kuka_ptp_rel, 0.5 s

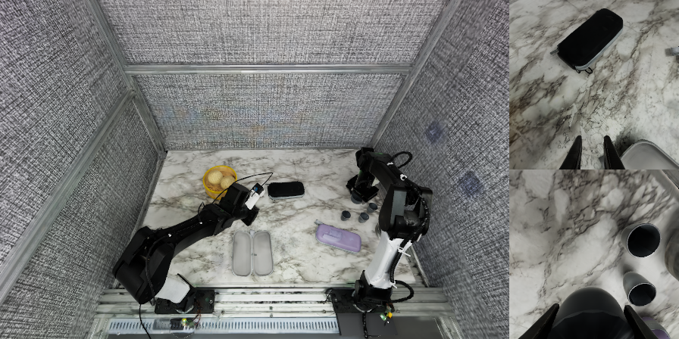R joints -9 115 92 -65 8 48, 379 -384 94, 0 -14 -99, -84 -54 7, 58. L joints -35 84 47 -8 7 7, 309 62 125, 50 -50 -71, -71 -70 0, 20. Camera -125 60 905, 63 0 -77, 0 -100 -1

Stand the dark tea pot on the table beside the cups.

R: PTP_REL {A1 0.38, A2 3.85, A3 -6.46, A4 10.31, A5 0.08, A6 0.15}
R: GRIP(53.5)
L: GRIP(19.8)
